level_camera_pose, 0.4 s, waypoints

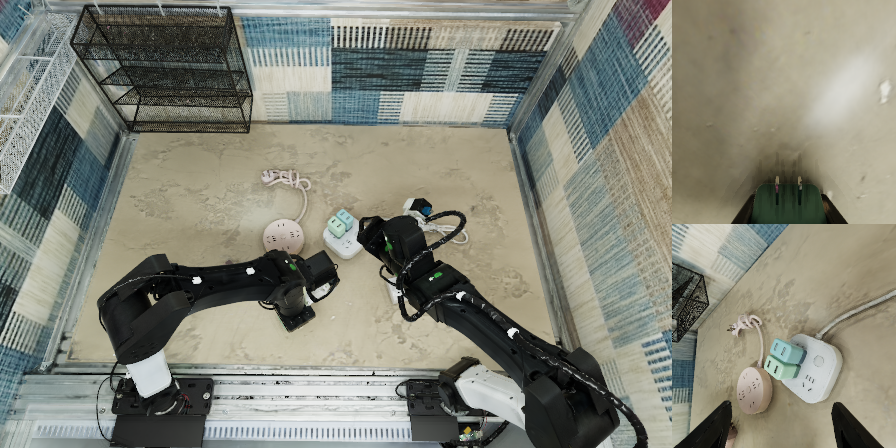R 89 776 410, -29 57 77, 72 66 -22, 66. L -91 921 265, -1 100 -1, 55 0 -84, 39. Camera 938, 1 88 48, 100 -1 0
R522694352471557577572566478066 L477730316499600499555500416039

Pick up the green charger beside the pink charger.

L477722315499600491558493419000
